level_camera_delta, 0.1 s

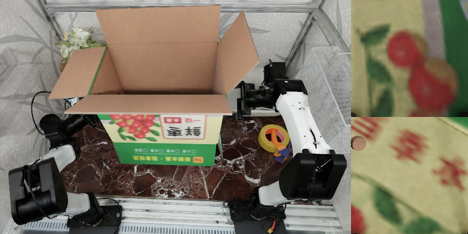R 150 594 460, -85 46 25, -1 46 -89, 93. L -276 604 475, 76 -11 65, -4 -99 -12, 92. Camera 878, -2 83 56, 100 3 0

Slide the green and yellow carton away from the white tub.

R497481447502492506501 L548499428505525509501
